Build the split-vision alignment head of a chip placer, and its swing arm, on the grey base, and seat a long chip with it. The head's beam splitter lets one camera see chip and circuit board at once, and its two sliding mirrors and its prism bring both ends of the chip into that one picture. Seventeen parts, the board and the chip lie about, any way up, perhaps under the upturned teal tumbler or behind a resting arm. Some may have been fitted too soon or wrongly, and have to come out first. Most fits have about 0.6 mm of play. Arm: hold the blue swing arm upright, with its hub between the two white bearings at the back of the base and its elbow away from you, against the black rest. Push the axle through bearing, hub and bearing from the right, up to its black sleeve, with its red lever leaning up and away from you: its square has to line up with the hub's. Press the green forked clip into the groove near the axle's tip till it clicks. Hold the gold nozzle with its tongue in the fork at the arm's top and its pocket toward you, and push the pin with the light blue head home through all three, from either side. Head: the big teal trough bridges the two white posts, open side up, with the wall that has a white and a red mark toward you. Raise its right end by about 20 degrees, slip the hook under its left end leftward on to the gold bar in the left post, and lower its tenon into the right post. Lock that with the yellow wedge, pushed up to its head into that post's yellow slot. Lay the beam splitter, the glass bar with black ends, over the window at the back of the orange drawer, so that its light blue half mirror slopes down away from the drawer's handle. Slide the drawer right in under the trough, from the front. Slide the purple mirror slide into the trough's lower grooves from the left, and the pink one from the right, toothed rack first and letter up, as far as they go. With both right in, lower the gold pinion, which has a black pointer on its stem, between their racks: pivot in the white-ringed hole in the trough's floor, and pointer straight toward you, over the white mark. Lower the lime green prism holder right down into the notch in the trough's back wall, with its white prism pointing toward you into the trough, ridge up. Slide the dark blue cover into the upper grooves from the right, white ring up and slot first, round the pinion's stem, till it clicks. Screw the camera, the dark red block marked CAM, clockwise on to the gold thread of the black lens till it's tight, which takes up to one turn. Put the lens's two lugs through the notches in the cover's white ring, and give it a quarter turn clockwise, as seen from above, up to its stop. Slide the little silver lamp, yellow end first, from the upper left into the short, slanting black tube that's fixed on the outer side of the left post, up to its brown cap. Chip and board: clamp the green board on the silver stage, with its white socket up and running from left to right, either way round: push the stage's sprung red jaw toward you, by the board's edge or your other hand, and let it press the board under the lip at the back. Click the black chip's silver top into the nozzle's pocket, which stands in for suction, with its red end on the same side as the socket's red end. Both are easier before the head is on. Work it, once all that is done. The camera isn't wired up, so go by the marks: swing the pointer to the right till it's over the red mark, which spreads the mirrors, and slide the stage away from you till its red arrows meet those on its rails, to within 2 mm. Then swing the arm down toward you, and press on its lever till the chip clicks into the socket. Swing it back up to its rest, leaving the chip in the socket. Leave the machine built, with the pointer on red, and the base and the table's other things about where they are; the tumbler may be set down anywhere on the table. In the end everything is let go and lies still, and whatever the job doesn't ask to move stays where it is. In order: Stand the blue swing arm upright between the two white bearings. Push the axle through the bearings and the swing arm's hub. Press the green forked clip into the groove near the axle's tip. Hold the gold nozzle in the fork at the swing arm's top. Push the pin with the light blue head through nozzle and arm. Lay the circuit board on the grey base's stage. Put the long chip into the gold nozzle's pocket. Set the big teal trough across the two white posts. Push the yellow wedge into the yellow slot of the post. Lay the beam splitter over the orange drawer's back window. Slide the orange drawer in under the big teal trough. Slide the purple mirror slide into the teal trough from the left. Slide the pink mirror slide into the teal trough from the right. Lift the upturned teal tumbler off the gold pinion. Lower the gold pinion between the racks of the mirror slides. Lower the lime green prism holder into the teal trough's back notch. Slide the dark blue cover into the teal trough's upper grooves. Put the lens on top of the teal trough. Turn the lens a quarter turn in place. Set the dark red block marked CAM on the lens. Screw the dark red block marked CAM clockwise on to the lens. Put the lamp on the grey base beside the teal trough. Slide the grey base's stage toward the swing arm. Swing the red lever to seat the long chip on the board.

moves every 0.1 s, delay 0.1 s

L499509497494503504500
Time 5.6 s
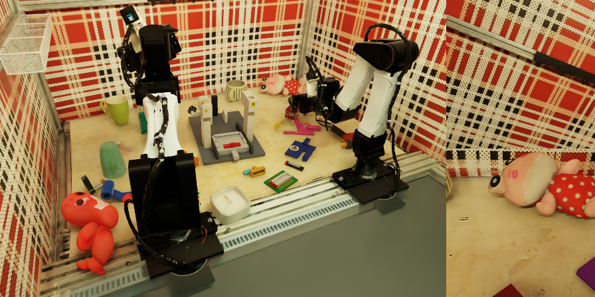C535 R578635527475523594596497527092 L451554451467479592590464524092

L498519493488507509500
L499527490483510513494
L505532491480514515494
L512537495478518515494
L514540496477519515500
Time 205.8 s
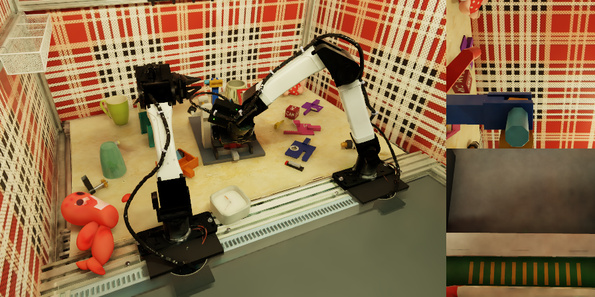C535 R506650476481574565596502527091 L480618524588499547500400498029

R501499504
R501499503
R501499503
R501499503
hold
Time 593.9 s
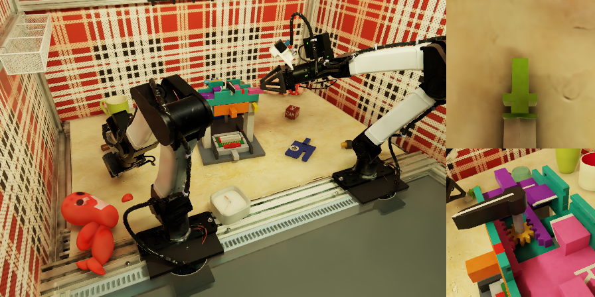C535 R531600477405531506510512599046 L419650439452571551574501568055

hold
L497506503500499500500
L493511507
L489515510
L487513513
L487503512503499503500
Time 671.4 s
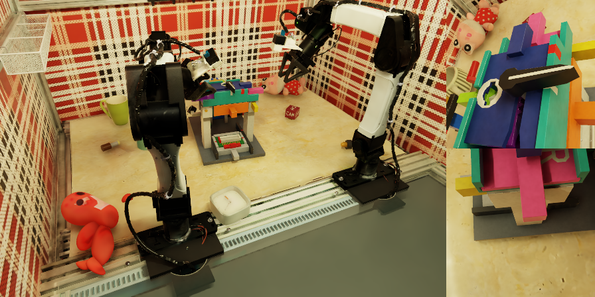C535 R552601490441579487483504598045 L493595468568542559536551422050

R536526490502500478505
R531524491502500481500
R532526492502500480505
R534528492503500478505
R529524493502500481500
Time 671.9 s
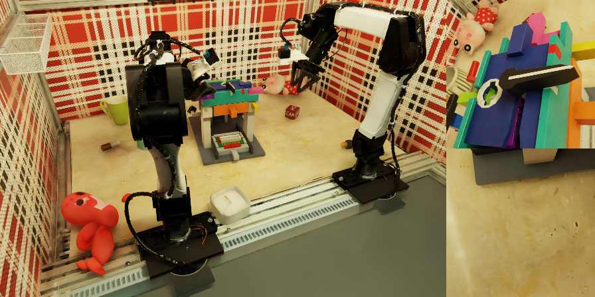C535 R563609488460591490486505599052 L493595468568542559536551422050

R531525493502501480505
R532527493503501479505
R528523493502501481500
R529524495503501480505
R531525497504502479505
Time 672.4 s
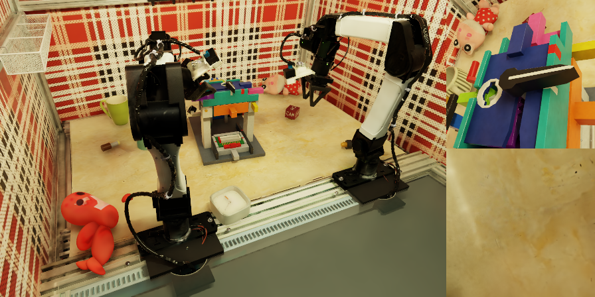C535 R575619484483598492490506599060 L493595468568542559536551422050

R527522496503502482500
R529523496504502480500
R531523498505502479500
R527521497504501482500
R529521498504502480500
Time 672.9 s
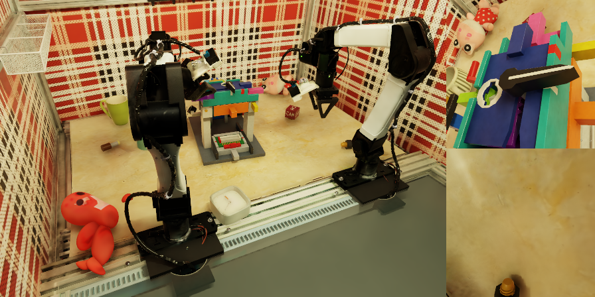C535 R585629481504600494494506600063 L493595468568542559536551422050

R531522498505502479500
R527519498504501481500
R528518498504501481500
R526516501505501483500
R526517499504501483500
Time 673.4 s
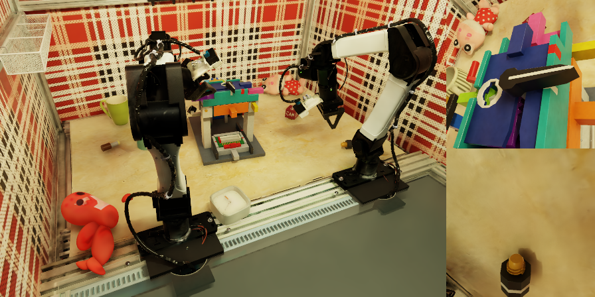C535 R595638478527596496498505600063 L493595468568542559536551422050

R521512499503500485500
R518508501503500487500
R516506501502500488500
R517507500501500489500
R515506499500500490500
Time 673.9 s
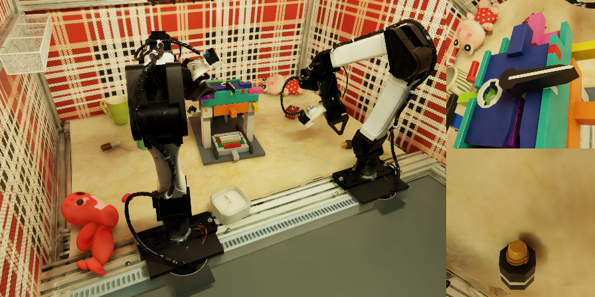C535 R601642478537593499501501600063 L493595468568542559536551422050

R514506499500500490500
R513505499499499490500
R514505499499499490500
R514505499499500490500
R511503499499499492500
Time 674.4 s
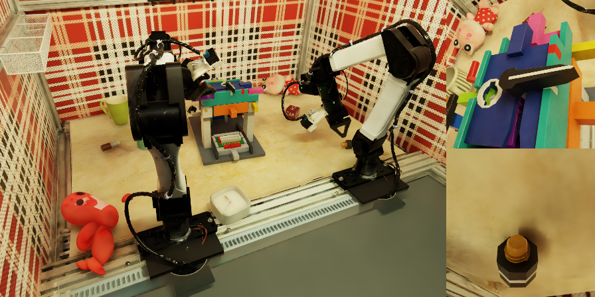C535 R604644477543590500502499600063 L493595468568542559536551422050

R509502499498499493500
R507501499498499494500
R507501499498499495500
R507501498498499495500
R507500498497499495500
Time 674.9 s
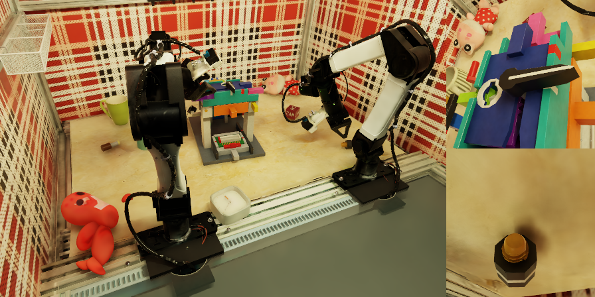C535 R605644478545589501502498600063 L493595468568542559536551422050

R505500498497499495500
R504499498498499496500
R503498498
R502497498
R501498498
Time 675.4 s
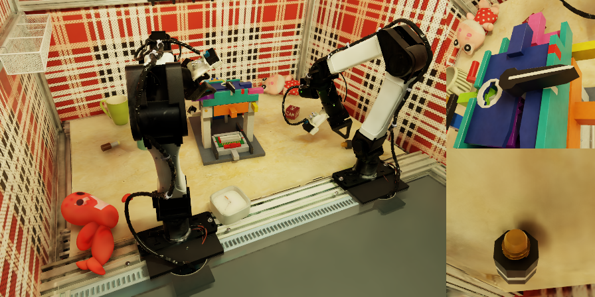C535 R607645477549587499501500600063 L493595468568542559536551422050

hold
hold
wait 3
R502504501
R505509501
R508514501
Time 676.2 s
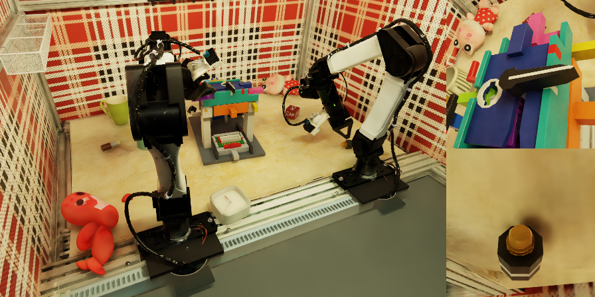C535 R607645477550587498501501600063 L493595468568542559536551422050

R510517503
R508518505
R507518507502498502500
R506518507502498502500
R506517507502498502500
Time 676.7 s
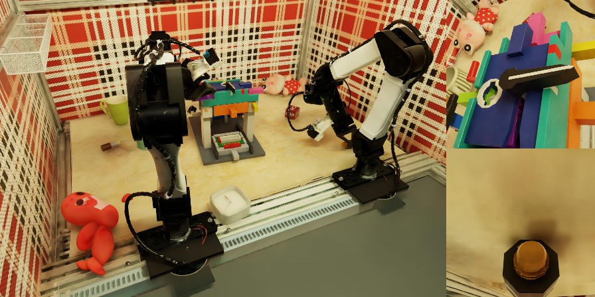C535 R612650475550586496503502600063 L493595468568542559536551422050

R504514507502498501500
R503513506502497501500
R503512506502498501500
R504513504
R503511505
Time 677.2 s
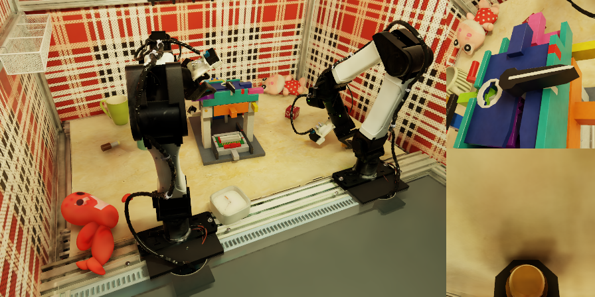C535 R614655476549587498503501600063 L493595468568542559536551422050

R503511505
R503512504
R503511503
R502508503
R501506504
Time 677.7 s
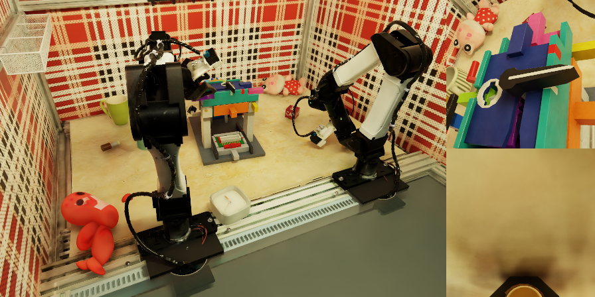C535 R615657476549587498503500600063 L493595468568542559536551422050

R501505503
R501505502
R501504501
R501504501
R500502501
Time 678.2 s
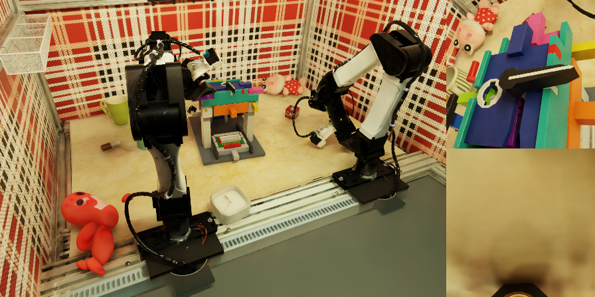C535 R615658477549587499502500600063 L493595468568542559536551422050

hold
hold
R500500500500500500460
R500500499500500500460
R500500499500500500460
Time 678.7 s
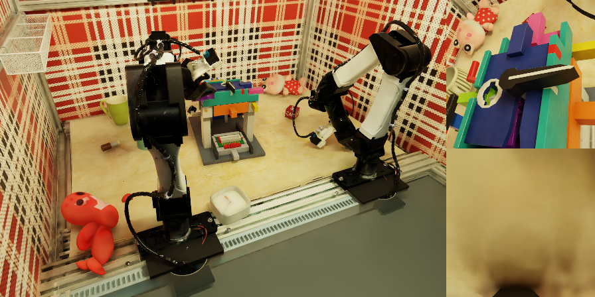C535 R615658477549587499502500600032 L493595468568542559536551422050

R500500499499500500469
R500500499499500500469
R500500499499500500469
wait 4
R499486500 L494501503497500494500
R498471501500500500490 L489502506493500489500
R490461508506502502490 L485502508490500484500
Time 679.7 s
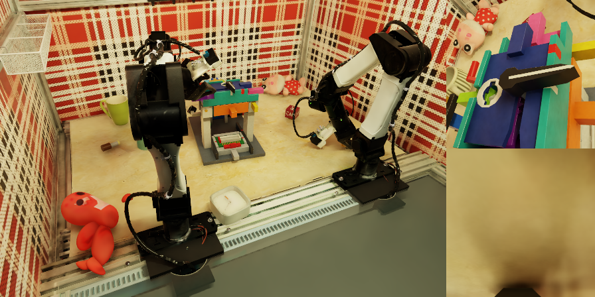C535 R615656477550587498501502600032 L491596469569542559538548421050

R482456515512504505490 L486499508489501482500
R482465512512505505490 L492494503492502484500
R478469511514507507490 L493493502491503483500
R474471512516509509490 L492493502490503481500
R477476511514509508490 L493495502491502484500
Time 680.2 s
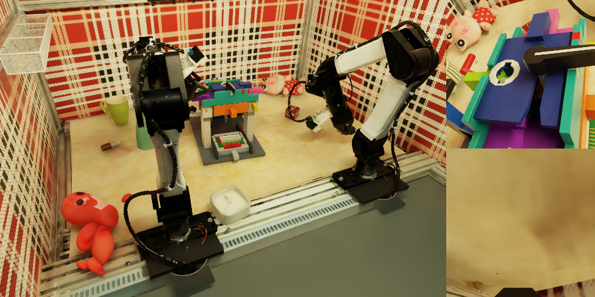C535 R610645482546589508504489599032 L486597473575537555545534417050

R473474513516510511490 L492497502490502483500
R471472513517511513490 L492496502490503482500
R474476511515509512490 L492494502492502484500
R471471511516510514490 L491496503490502483500
R469469510516511516490 L491495502489502482500
